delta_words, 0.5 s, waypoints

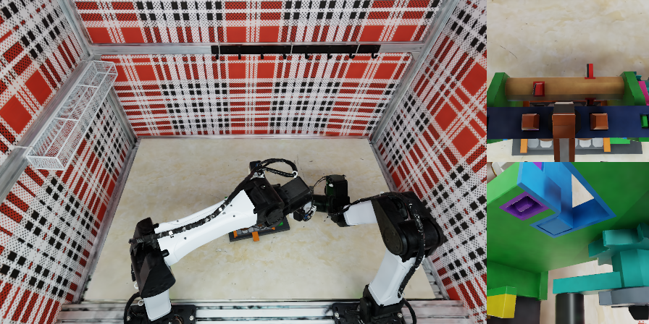R 163 808 486, -87 37 34, -12 -81 57, 15. L 38 646 388, -12 75 65, 98 -2 20, 36. Camera 886, 0 77 64, 100 0 0

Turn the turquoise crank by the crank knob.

R right 7 up 36 near 27 tipaway 1 close 2 L right 0 open 1
